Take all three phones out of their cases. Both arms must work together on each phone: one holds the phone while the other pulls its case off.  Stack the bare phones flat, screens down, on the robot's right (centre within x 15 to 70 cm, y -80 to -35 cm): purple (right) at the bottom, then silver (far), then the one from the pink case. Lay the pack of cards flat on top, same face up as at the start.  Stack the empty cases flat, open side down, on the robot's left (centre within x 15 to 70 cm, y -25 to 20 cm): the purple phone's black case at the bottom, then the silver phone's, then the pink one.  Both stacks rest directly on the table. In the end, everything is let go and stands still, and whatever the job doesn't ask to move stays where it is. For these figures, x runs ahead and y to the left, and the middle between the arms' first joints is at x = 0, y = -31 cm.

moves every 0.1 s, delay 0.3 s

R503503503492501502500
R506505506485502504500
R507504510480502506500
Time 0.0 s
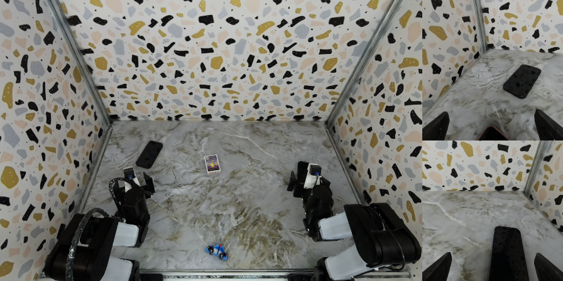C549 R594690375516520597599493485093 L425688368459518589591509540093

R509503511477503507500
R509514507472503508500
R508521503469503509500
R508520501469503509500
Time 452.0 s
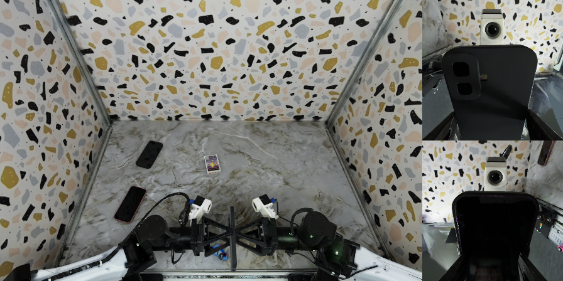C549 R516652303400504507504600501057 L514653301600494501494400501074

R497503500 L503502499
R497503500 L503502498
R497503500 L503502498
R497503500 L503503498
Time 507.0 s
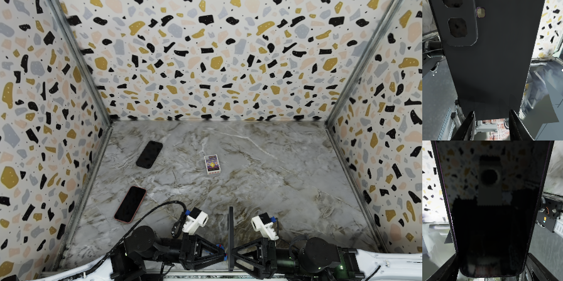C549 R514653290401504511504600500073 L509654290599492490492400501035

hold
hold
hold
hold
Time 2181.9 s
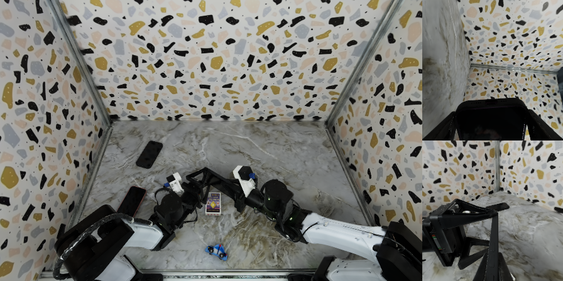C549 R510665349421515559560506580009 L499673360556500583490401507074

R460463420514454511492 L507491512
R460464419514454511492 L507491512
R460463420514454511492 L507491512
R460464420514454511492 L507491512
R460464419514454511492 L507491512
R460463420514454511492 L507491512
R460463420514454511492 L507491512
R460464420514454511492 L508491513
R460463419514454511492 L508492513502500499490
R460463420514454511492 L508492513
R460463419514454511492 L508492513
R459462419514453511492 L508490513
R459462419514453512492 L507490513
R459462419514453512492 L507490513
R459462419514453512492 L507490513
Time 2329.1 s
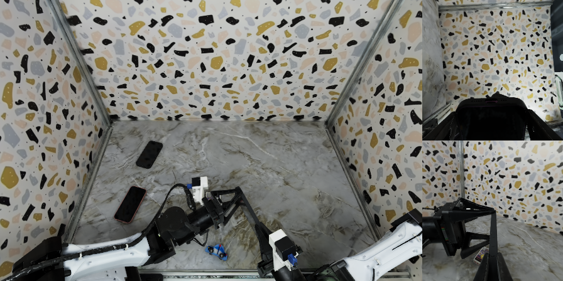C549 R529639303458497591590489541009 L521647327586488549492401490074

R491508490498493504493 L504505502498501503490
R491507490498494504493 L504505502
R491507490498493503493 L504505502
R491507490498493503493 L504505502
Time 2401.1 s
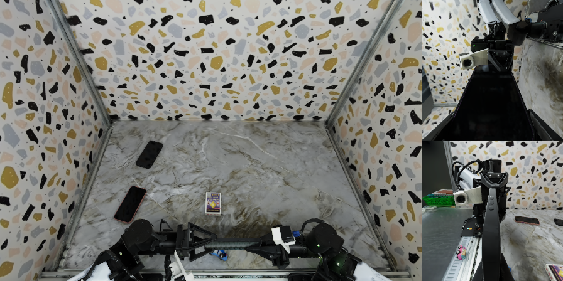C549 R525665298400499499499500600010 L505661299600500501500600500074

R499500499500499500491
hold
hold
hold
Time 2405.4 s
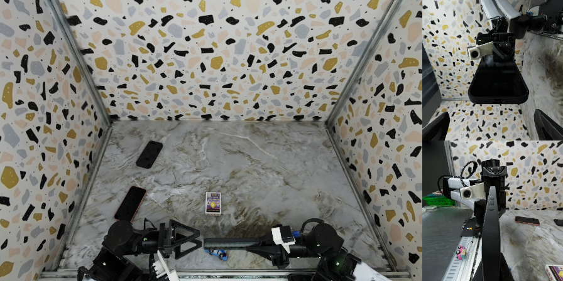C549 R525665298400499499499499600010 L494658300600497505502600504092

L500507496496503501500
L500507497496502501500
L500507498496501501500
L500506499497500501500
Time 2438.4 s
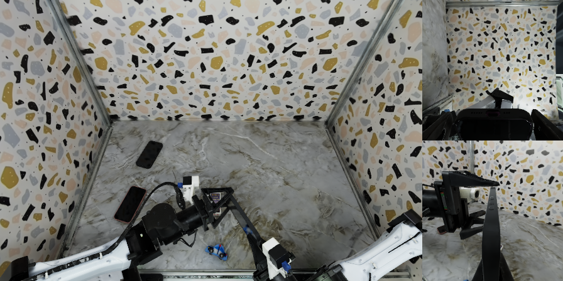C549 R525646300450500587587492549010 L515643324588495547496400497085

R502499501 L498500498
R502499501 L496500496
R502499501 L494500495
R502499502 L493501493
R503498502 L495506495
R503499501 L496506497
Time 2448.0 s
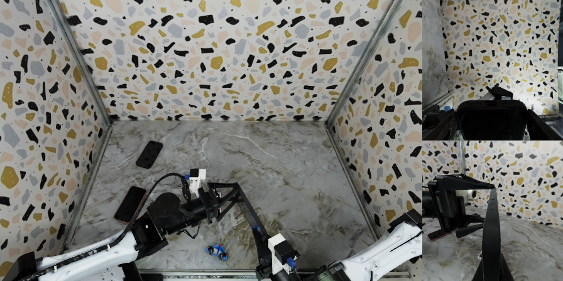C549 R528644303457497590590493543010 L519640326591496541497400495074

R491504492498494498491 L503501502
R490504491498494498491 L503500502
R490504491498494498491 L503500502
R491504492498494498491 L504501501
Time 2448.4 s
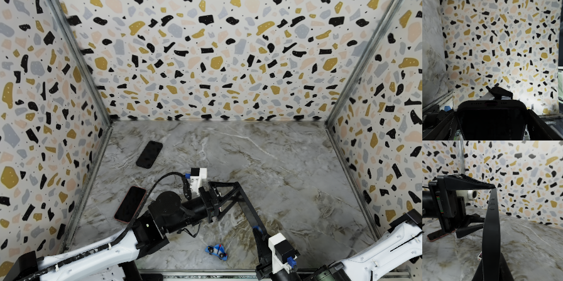C549 R529644303457497590590494542010 L519640327592496540497400495074

R491503491498494498491 L504500501
R490503491498494498491 L503500501
R490503491498494498491 L503500502
R490504491498494498491 L503501502
R490504491498494498491 L503501502
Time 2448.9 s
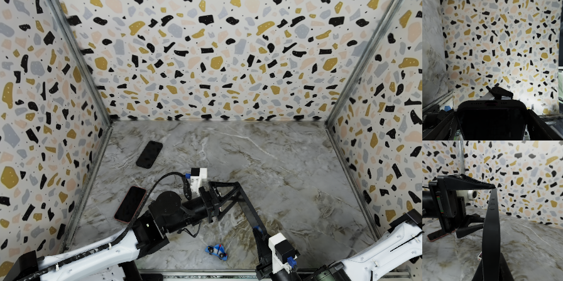C549 R529644303457497590590494542010 L519640327592496540497400496074

R490504491498494498491 L503501501
R490504491498494498491 L504501502
R490504491498494498491 L505501503500501501490
R490504491498494498491 L506501504
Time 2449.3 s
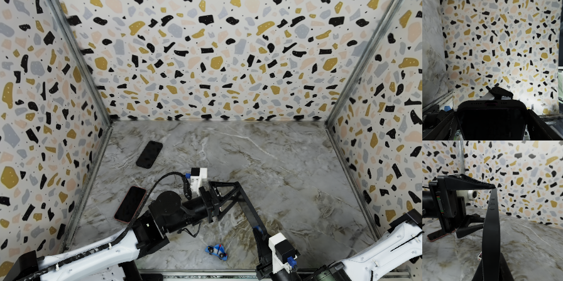C549 R529644303457497590590494542010 L519640327592496540497400496074

R490504491498494498491 L507501504
R490504491498494498491 L508501504499502501490
R490504490498494498491 L508502504
R489504490499493497491 L508501503
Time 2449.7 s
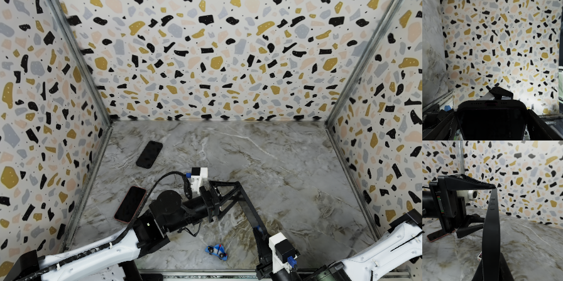C549 R529644303458497591591494542010 L519640327592496539498400496074

R489503489499493497491 L507501502
R489503489499493497491 L506501502
R488504488499493497491 L506502502
R488505488499493497491 L505502502
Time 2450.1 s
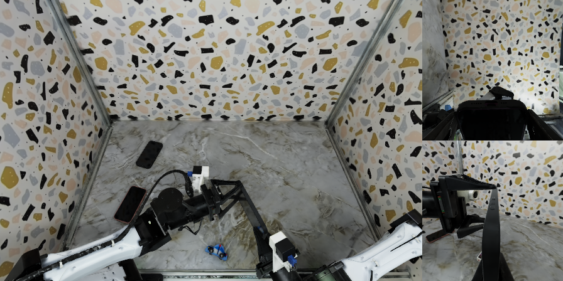C549 R529644304458497591591495541010 L520640328592497538498400496074

R489505489498493497491 L505503502
R489506488498493498491 L505503502
R489506488498493498491 L505504502
R489506489498493498491 L505504502
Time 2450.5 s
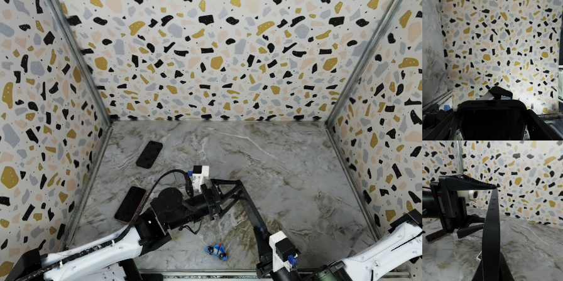C549 R529644304459497591591494541010 L520640328592496538497400496074

R489506488498493498491 L505503502
R488505488498493497491 L505503502
R488505488498493497491 L505503502
R488505488499493497491 L505502502
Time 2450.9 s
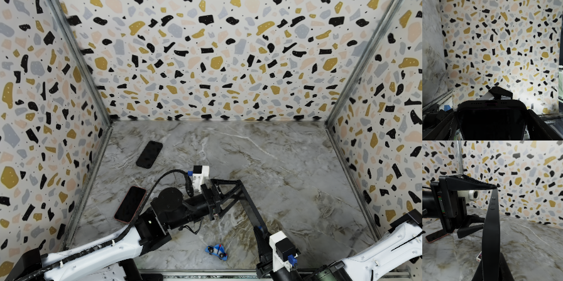C549 R529644304459497591591494541011 L520640328592496538498400496074

R488505488498493497491 L505503502
R488505488498493498491 L505503502
R488505488498493497491 L505503502
R488505488498493497491 L503502500
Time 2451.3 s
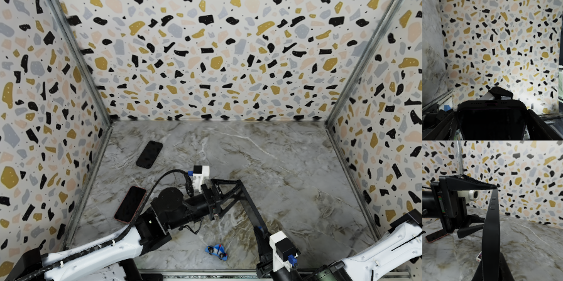C549 R529644304459497591591494541011 L520640328592496538498400496074

R488505488498493497491 L501502499500499501490
R488505488498493497491 L499502498
R488505488498493497491 L498501496501499500490
R489506488498493497491 L497502495
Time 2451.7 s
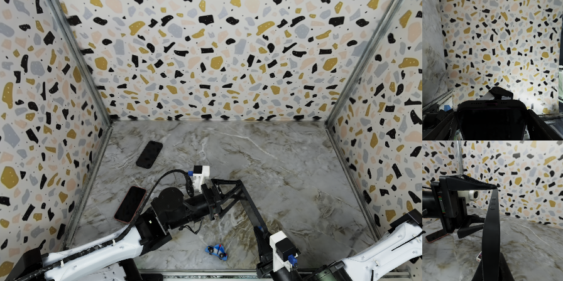C549 R529644304458497591591494541011 L521640328592496538498400496074

R490506489499493497491 L496503494501498500490
R490506489498493498491 L495505494
R490506490499493497491 L494506493501498500490
R491506491499494497491 L492506492501497499490
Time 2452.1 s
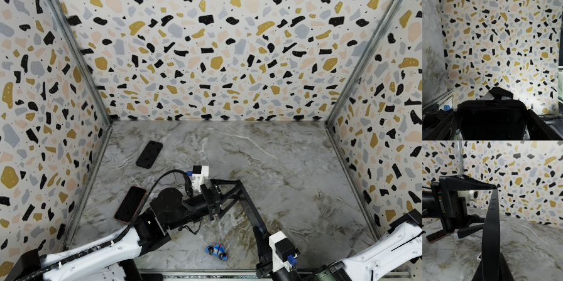C549 R529643304458497591591495542011 L520639328592496539498400496074

R492506492499494497491 L490506492501497499490
R493507494498495498490 L489508492500496499490
R494508496498496498490 L489509494499496500490
R496508498498496498491 L490510494499496500490
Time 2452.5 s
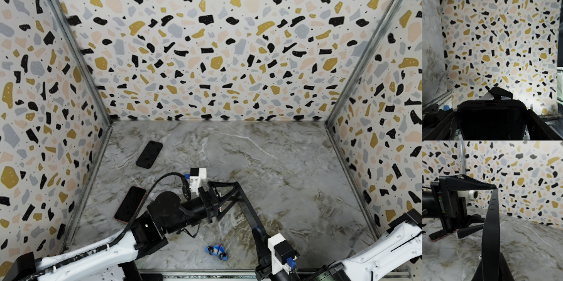C549 R528643302456497590590494543011 L518639326591495541497400496074

R497507500498497499490 L489510495499496500490
R499506501 L489510495499496500490
R500504502 L489508495499496499490
R502502502 L491505497500496499490
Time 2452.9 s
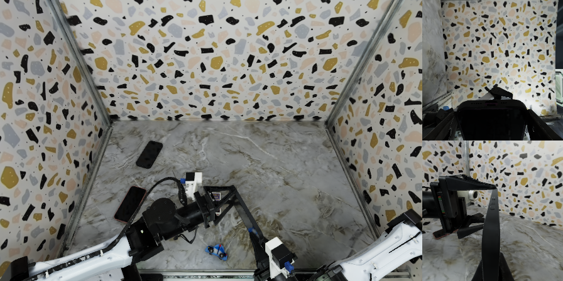C549 R526644300454498589589493546011 L516640324590495543496400496074

R503500503 L493503498
R503499503502502498491 L494502498
R503499503502502499491 L495501498
R503499503502502499491 L495502498
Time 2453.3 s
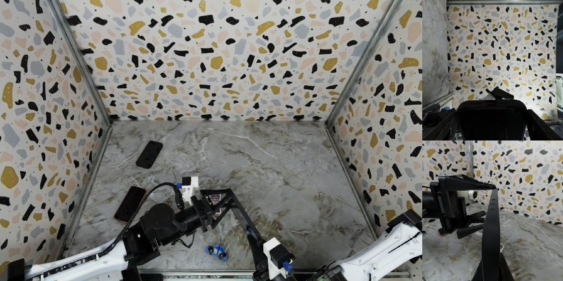C549 R525646300451500587587494549011 L514642323588496546496400499074

R503499503502502499491 L496501499
R504498503502503499491 L498500499
R504498503502503499491
R504498503502503500491
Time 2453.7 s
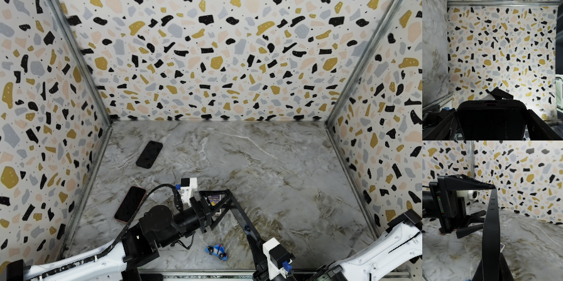C549 R525646299450501587587494550010 L513643322588496547496400499074

R504498502502502500491
R504498502
R504498502
R504498503
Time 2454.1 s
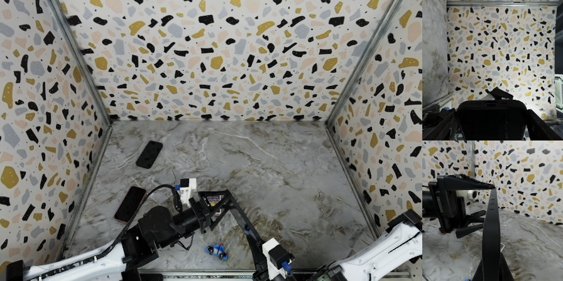C549 R524646299450501587586493550010 L513643322588495547495400498074

R503498502
R503498502
R503498502
R503498502
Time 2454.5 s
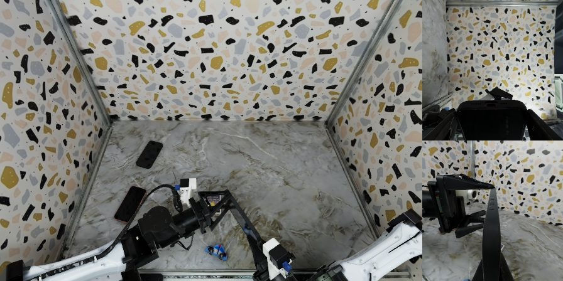C549 R525646300450500587586492550010 L513643322588495547495400498074

R503498502
R503498502 L500500500500500500514
R503498502 L500501500500500500507
R503499502 L500501500500500500505
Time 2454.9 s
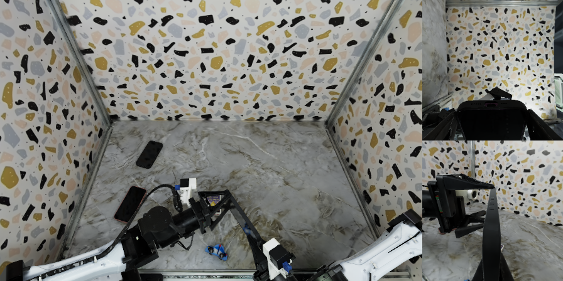C549 R525646300450500586586492550010 L513643322588495547495400497074

R501496501498502506491 L500497500
R500494500496502508491 L500494500
R500494500496502509491 L500494500
R501494500496502508491 L500494500
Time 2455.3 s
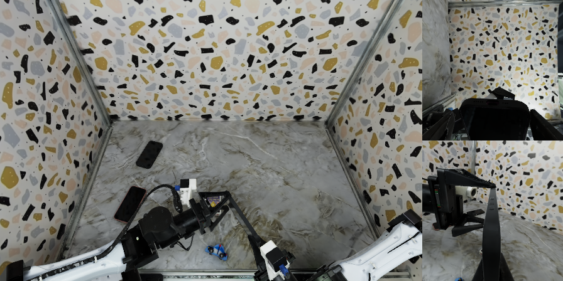C549 R525647300450500587586483549010 L513644322588496547498400496081

R500494500497502506491 L500494500
R501494501499502504491 L500495500
R501494501 L500495500
R502496501 L500495500
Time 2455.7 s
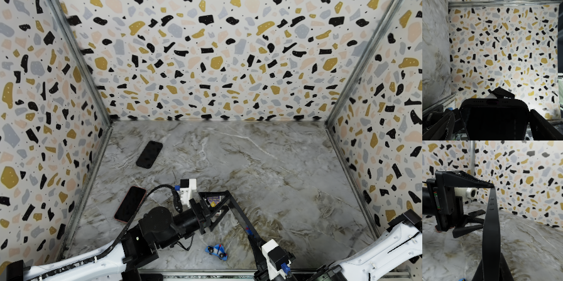C549 R525647300450500587586489549010 L513644322588496547498400497080

R502496501 L500496500
R502497501 L500496500
R502497501 L500497500
R502498501 L500498500
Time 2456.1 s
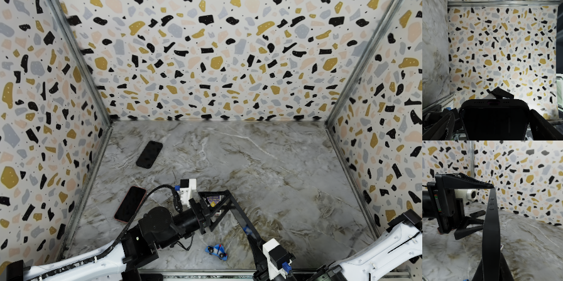C549 R525646300450500587586492550010 L513644322588496547496400498080

R502498501 L500498500
R502498501 L500498500
R502498501
R503498501
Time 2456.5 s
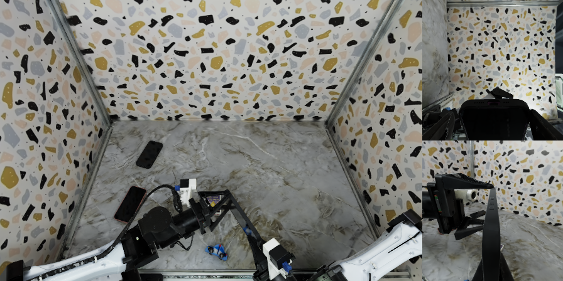C549 R525646300450500587586492550010 L513643322588495547496400498080

R503498502
R503499502
R503499502
R503499502
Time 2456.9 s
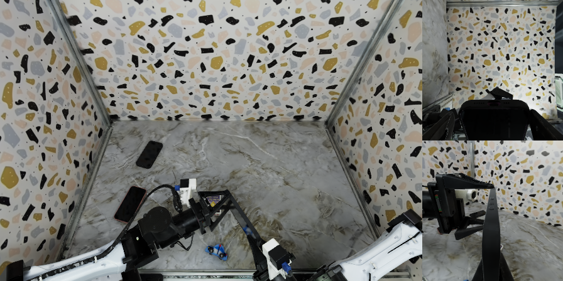C549 R525646300450500587586491550010 L513643322588495547495400497080

R503500502
R503500502
R504500502
R504501502 L498501499
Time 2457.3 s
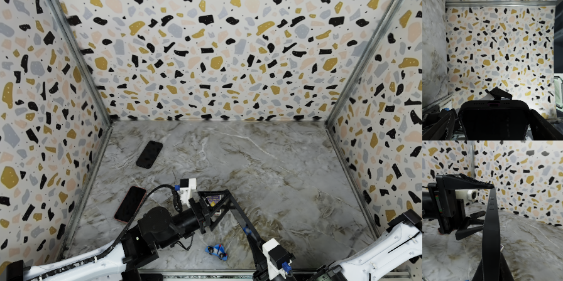C549 R525646299450500587586492550010 L513643322588494547495400497080

R504501502 L496502498
R504501502 L495502497
R504501502 L494503497
R504501502 L496506498
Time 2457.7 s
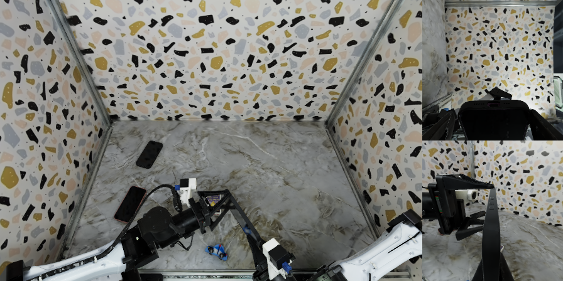C549 R524645299450500587587492550010 L512642322588494547495400497080

R503501502 L497507499
R503500502 L499509499499500503500
R503499501 L500509500499500503500
R503499501 L500509500
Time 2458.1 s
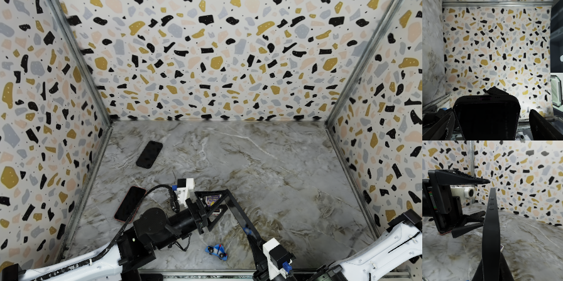C549 R525646300450500587587492550010 L511641321588492547493400496080

R503499502 L500508500
R502499501 L500507500
R502499501 L500507500
R503499501 L500506500
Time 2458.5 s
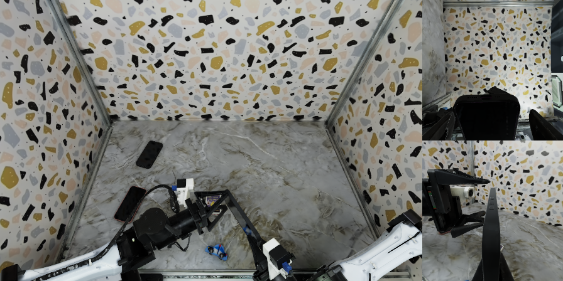C549 R525646300450500587587492550010 L511641321588493547494400497080

R503499501 L500505500
R502499501 L500505500
R502498501 L500504500
R502498501 L500503500
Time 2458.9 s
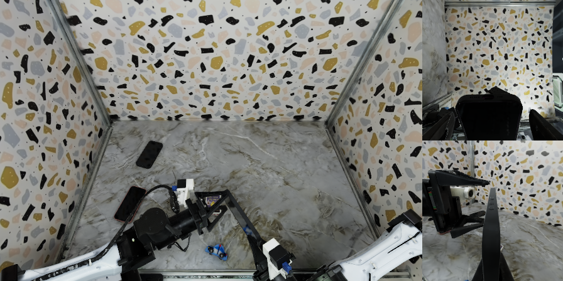C549 R525646300450500587586492549010 L511642321588494547495400497080

R502498501
R502498501
R502498501
R502498501
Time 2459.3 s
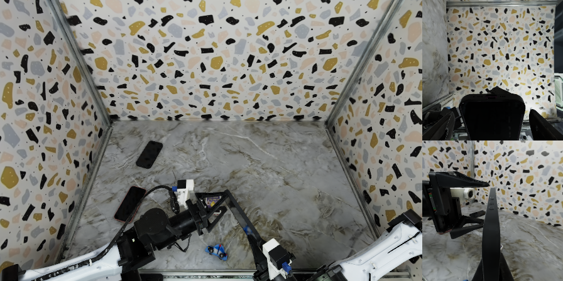C549 R525646300450500587586491549010 L511643321588495547496400497080

R502498501 L501499500
R502498501 L502499501
R502498501 L502499502
R502498501 L503499502
R502498502 L503497501
R502497502 L502496501
R502497501 L502495501
R502497501 L502495501
R502497502 L502495501
R502497501 L501494501
R502497501 L500492500
R503498502 L500493500
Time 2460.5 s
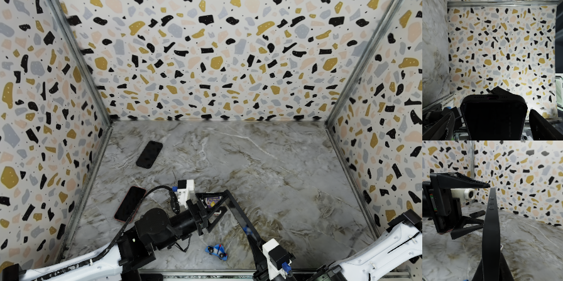C549 R525646300450500587586491549010 L511644321588496547496400497080

R502498501 L500494500
R502498501 L500495500
R503499502 L500495500
R503499501 L500496500
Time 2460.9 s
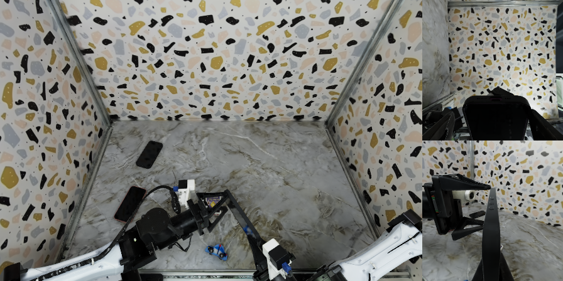C549 R525646300451500587587491549010 L512644321588496547496400497080

R503499501 L500496500
R502499501 L500496500
R502499501 L500498500
R502499501
R502499501
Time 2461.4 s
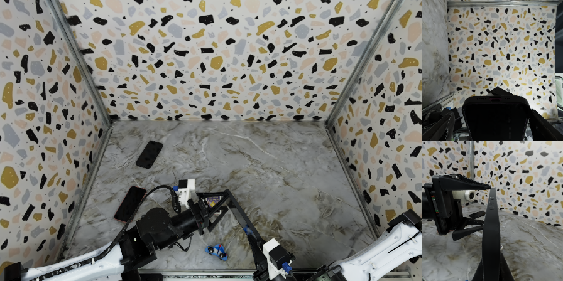C549 R525646300451499587587492549010 L512643322588495547496400497080

R502499501
R502499501 L500500500500500500495
R502499501 L500501500500500500495
R502499501
R502499501
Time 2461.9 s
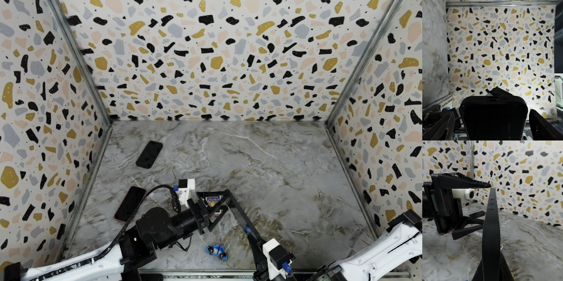C549 R525646300451499587587492549010 L512643322588495547496400497079

R502499501
R502498501
R502498501
R502498501
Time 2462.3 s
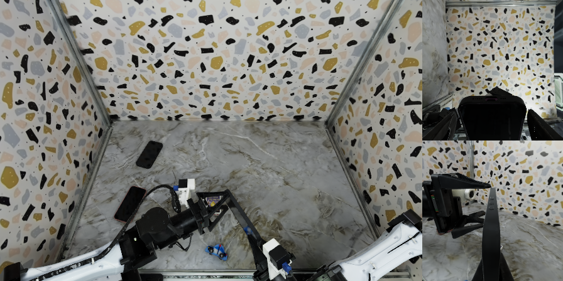C549 R525646300451500587587491549010 L512643322588494547495400497076

R502498501
R502498501
R502498501
R502498501
R502498501
R502498501
R502498501
R502498501
R502498501
R502499501
R502499501
R502499501
R502499501
R502499501
R502499501
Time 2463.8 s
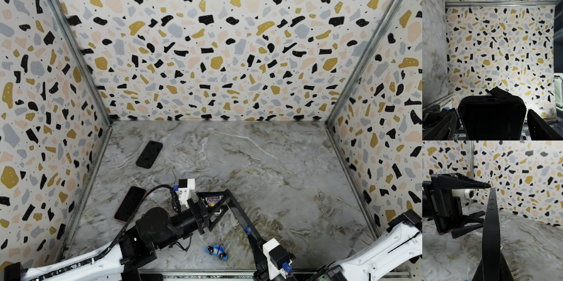C549 R525646300451500587587491549010 L512642322588494547495400497076

R501499501
R501499501
R501499501
hold
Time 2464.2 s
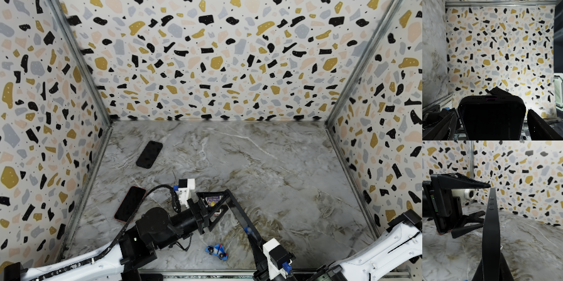C549 R525646300451500587587492549010 L512642322588494547495400497076

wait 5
R502500501
R502500501
R502501501
R502501501
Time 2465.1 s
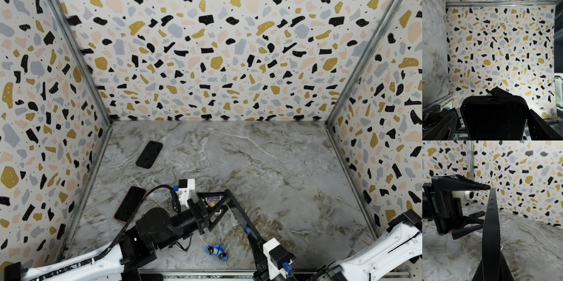C549 R525645300451499587587492549010 L512643322588495547495400497076

R502501501
R502501501
R502501501 L500500500499500500495
R502501501 L500500500499500500495
R502501501
R502501501
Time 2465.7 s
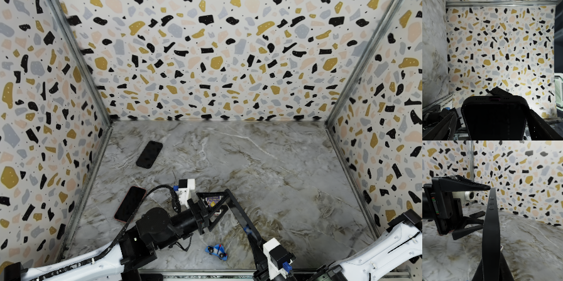C549 R525645300451499587587492549010 L512643322588495547495400497075

R502501501
R502501501
R502501501
R502501501
R502501501
R502500501
R502500501
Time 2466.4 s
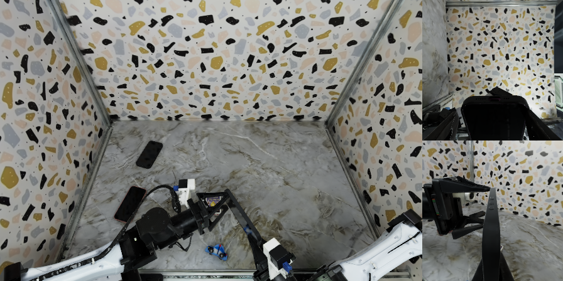C549 R525645300451499587587492549010 L512643322588495547495400497072

R502499501
R502499501
R502499501
R502499501
R502499501 L500498500
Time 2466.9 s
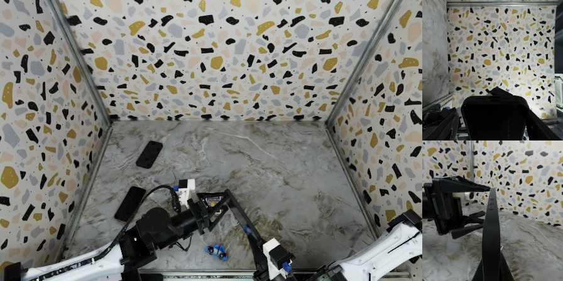C549 R525646300451499587587492549010 L512643322588495547496400498072

R502499501 L500498500
R502499501 L500498500
R502499501 L500498500
R502499501 L500498500
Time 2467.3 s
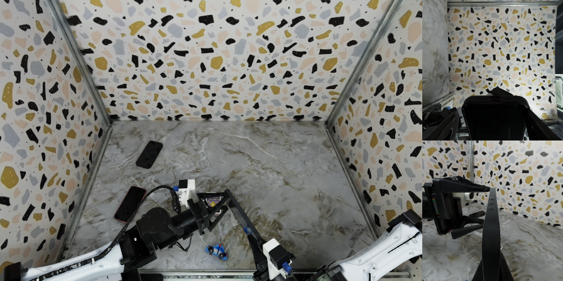C549 R525646300451500587587492549010 L512643322588495547496400498072

R502499501 L500498500
R502498501 L500498500
R502498501 L500498500
R501498501 L500498500
